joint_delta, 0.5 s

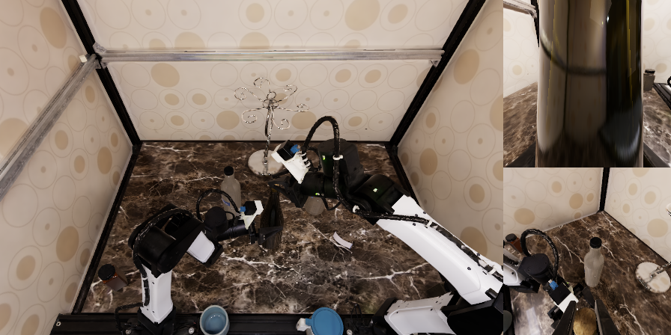R joints 41 78 83 -34 -17 -9, 279 -2 350, 43 77 -47, 87 -50 -2, 20. L joints -35 110 29 83 43 1, 282 -14 154, 25 -97 3, -97 -25 -3, 69. Camera -127 54 899, 63 0 -77, 1 -100 0

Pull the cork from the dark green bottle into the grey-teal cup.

R500464530565488495480 L501512487458497494460
